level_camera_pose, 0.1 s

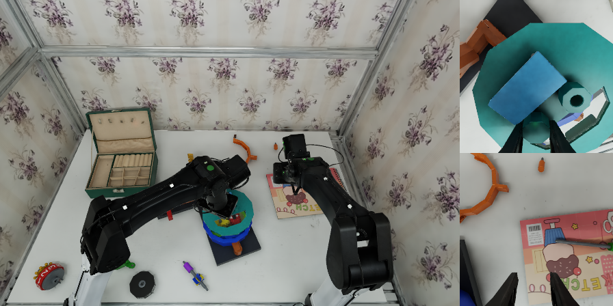R 195 736 530, 0 85 53, 100 1 -1, 34. L -18 738 395, 8 98 16, 91 0 -41, 26. Camera 867, 1 76 65, 100 -2 0
R549684383500585553600501499034 L495684349508598516591500459026

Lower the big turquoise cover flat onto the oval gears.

L495687348507599515591500459000
